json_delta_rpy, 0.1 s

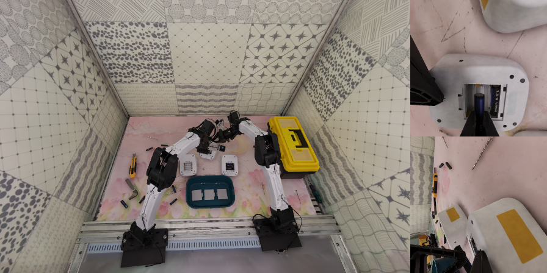R 482 -58 63, -5 83 -56, 27 -53 -80, 0. L 433 -19 65, 29 -25 -92, -86 35 -37, 9. Camera -110 63 902, 60 -7 -80, -9 -100 2

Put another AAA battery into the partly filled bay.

{"left": {"position": {"x": 0.3, "y": 0.0, "z": -0.7}, "grip": 0.00}}
